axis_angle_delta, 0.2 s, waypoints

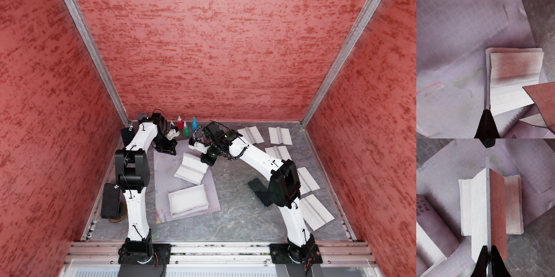R 369 75 130, 15 45 -88, 91 -40 -5, 3. L 437 226 89, 4 -39 -92, -36 -86 35, 0. Camera -118 62 891, 63 -1 -77, 0 -100 1

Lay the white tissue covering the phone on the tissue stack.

right position: 0.7 1.1 0.3; rotation: 0.35 -0.89 0.31 1.6; gripper: 0.0
left position: 0.0 0.0 0.0
